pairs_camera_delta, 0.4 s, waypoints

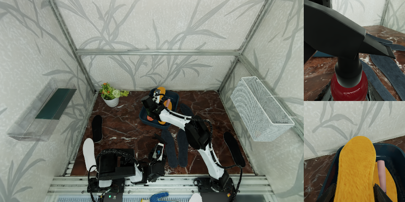R 34 -8 966, 19 -43 88, 97 24 -9, 57. L 56 281 808, 32 -59 74, 94 26 -21, 45. Camera 889, 0 -64 -77

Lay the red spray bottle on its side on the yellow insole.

R: position x=-25 y=+48 z=+48 rotation rx=-4.5 ry=+4.1 rz=-2.1 grip=-3 | L: position x=+0 y=+0 z=+0 grip=-4
